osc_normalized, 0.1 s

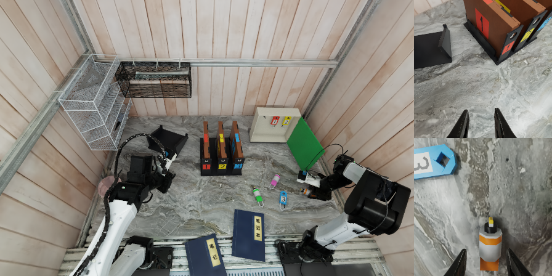R 235 -413 35, 10 22 -97, 88 -47 -1, 46. L 263 213 193, 59 -40 -70, -56 -83 -1, 29. Camera -106 90 878, 62 -3 -78, -4 -100 1

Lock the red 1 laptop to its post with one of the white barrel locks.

[0.003, 0.004, -0.014, 0.000, 0.000, 0.000, 0.00, 0.000, 0.000, 0.000, 0.000, 0.000, 0.000, 0.41]
